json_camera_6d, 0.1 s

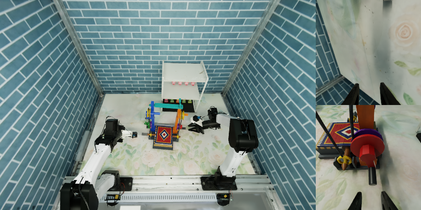R 230 164 931, -86 26 43, 9 -77 64, 30. L -233 168 859, 6 -4 100, -8 100 5, 32. Camera 892, 0 -63 -78
{"right": {"position": [0.230, 0.164, 0.931], "rotation": [-0.495, -0.589, -0.639, 0.088, -0.765, 0.638], "gripper": 0.030}, "left": {"position": [-0.233, 0.168, 0.859], "rotation": [0.995, 0.081, -0.057, -0.078, 0.996, 0.046], "gripper": 0.032}}

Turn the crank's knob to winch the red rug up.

{"right": {"position": [0.228, 0.162, 0.931], "rotation": [-0.495, -0.583, -0.644, 0.088, -0.771, 0.630], "gripper": 0.029}, "left": {"position": [-0.234, 0.168, 0.860], "rotation": [0.995, 0.080, -0.054, -0.078, 0.996, 0.045], "gripper": 0.033}}
